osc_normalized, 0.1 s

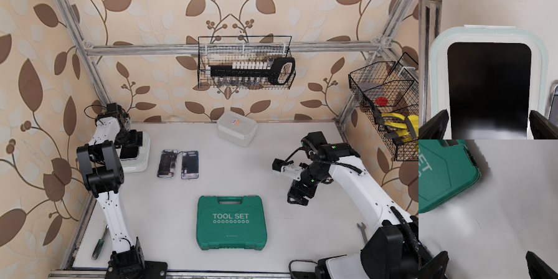R 247 -219 159, 10 22 -97, 90 -44 0, 91. L 480 449 88, 33 6 -94, 17 -99 0, 90. Camera -176 18 893, 66 7 -75, 7 -100 -4

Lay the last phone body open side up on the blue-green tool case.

[0.000, 0.000, 0.000, 0.000, 0.000, 0.000, -1.00, -0.008, -0.003, 0.049, 0.002, -0.026, 0.000, -1.00]
